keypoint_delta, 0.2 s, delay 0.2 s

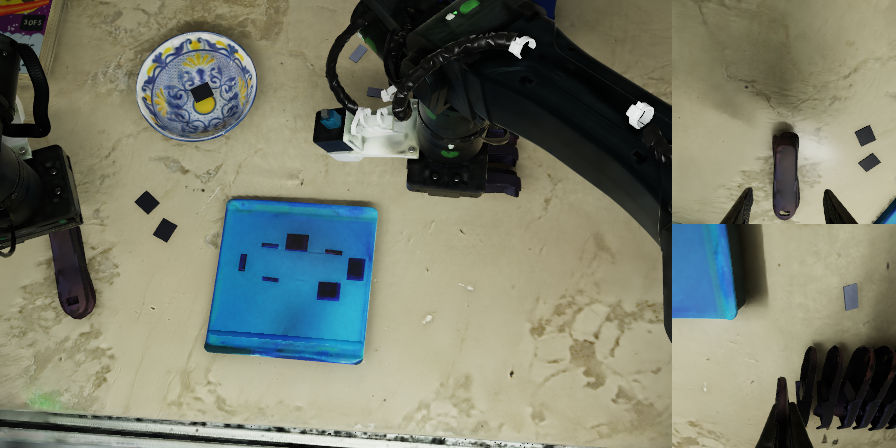R 68 794 308, 0 100 0, 12 0 99, 7. L -302 786 261, -1 100 6, 96 0 28, 48. Camera 860, -4 95 31, 100 4 0

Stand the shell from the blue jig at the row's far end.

R500500500501500507499500493 L499513495508501488499501486
